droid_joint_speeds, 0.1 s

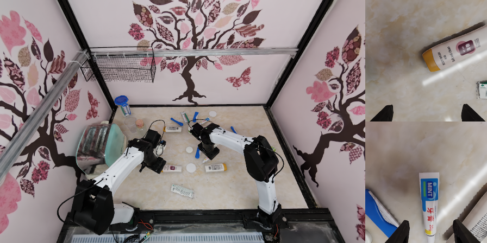R joints 39 119 91 -63 12 90, 320 -83 47, 11 -17 -98, -77 -64 2, 48. L joints -21 78 56 -59 2 7, 233 209 99, 15 -8 -99, -48 -88 0, 73. Camera -127 63 881, 64 0 -77, -1 -100 -1

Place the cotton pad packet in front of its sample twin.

[0.39, 0.19, 0.32, -0.13, -0.37, 0.23, 0.07, 0.00, 0.00, 0.00, 0.00, 0.00, 0.00, 0.20]
